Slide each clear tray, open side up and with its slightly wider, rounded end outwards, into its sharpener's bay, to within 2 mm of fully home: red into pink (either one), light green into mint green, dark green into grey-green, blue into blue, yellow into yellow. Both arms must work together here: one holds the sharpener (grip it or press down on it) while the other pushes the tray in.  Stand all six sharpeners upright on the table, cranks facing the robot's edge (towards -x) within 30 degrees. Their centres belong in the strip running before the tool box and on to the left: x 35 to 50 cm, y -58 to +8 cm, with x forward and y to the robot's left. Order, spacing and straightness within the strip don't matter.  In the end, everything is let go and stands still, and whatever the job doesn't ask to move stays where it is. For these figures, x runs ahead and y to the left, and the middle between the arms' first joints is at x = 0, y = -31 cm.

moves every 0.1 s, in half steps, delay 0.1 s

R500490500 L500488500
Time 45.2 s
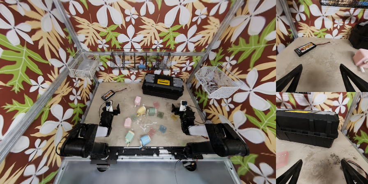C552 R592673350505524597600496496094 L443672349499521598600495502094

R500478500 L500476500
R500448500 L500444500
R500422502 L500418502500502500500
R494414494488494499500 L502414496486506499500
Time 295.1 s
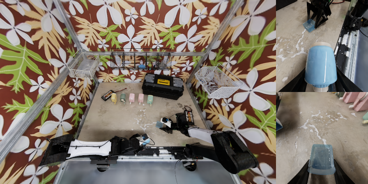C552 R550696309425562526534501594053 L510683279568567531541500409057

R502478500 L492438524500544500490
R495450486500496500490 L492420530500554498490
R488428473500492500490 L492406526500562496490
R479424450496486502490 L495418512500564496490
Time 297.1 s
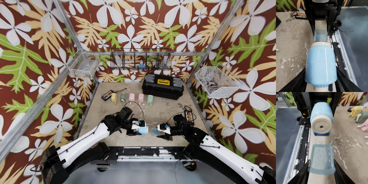C552 R533668288417556506508500600053 L505662291574566493492499400057

R492514503
R490516503
R494514504
R498508504
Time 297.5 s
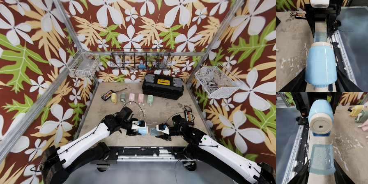C552 R532670288418556507509501600053 L505662291574567493492499400057

R500504502
R500504500
R502506500
R502506500
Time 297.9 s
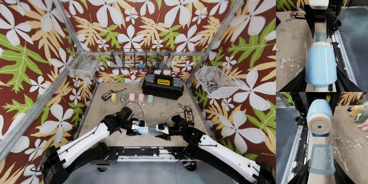C552 R531670288417556507509500600053 L505662291574567493492499400057

R502504500
hold
hold
hold
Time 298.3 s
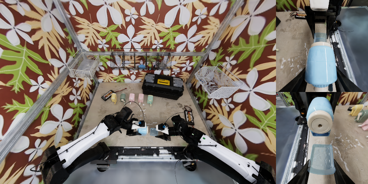C552 R532671288417556507509500600053 L505662291574567493492499400057

R490498497500494500490
R480494493498490502490
R474492496498490502490
R468484498500492502490
R466474504502496506490
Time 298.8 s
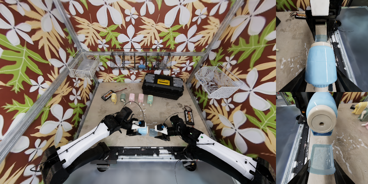C552 R530673287418558504506503600053 L505662291574567493492499400057

R465468508504498506490
R475474510504502506490
R479474511504502506490
R481476511504502504490
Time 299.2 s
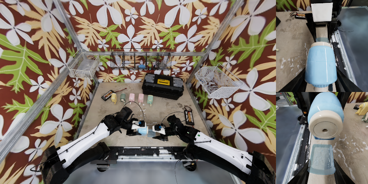C552 R527672287418558501504503600053 L505662291574567493492499400057

R481478509
R481480509
R485476509
R487472509
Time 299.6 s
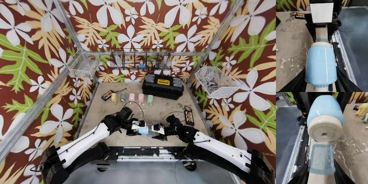C552 R525672287418558502504503600053 L505662291574567493492499400057

R489468507
R490468505
R494476504
R496482502
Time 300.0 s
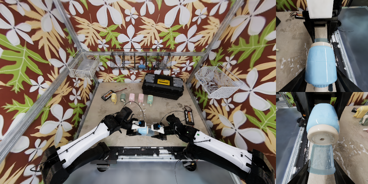C552 R524670288418556503505502600053 L505662291574567493492499400057

R496484502
R496484502
R496484502
R496486502
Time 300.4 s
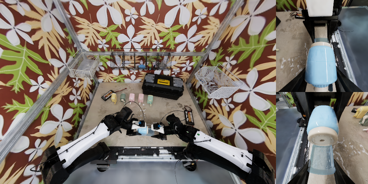C552 R524669288417556503505502600053 L505662291574567493492499400057

R498494500
hold
hold
R496498500496500502490
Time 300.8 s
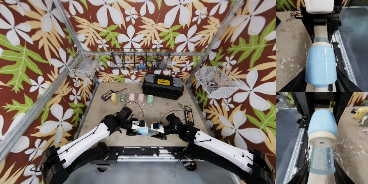C552 R524668288418556503505502600053 L505662291574567493492499400057

R492496499492500501490
R492496503496500502490
R492496503504498500490
R492496501510498501490
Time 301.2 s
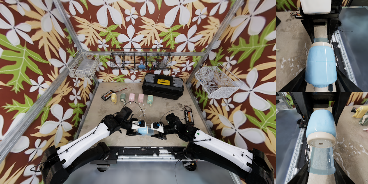C552 R523668289418557502506504600053 L505662291574567493492499400057

R490496499516498501490
R492496499508500503490
R492496501502500504490
R494498506494500504490
